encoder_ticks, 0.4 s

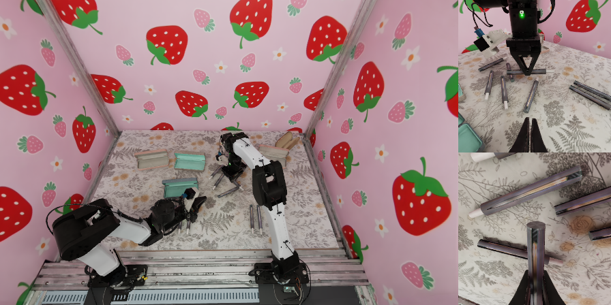R joints 24 131 115 -79 -4 -18, 383 -129 66, -11 4 -99, 64 -76 -10, 14. L joints -51 94 20 62 0 0, 255 0 113, 63 -75 -20, -76 -65 1, 3. Camera -148 -78 893, 65 -3 -76, -2 -100 3
2319,3537,3356,1146,2003,1844,14,1472,3115,2278,2759,2045,2045,3

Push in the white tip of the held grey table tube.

2339,3509,3373,1131,1988,2121,0,1490,3113,2286,2758,2052,2047,3
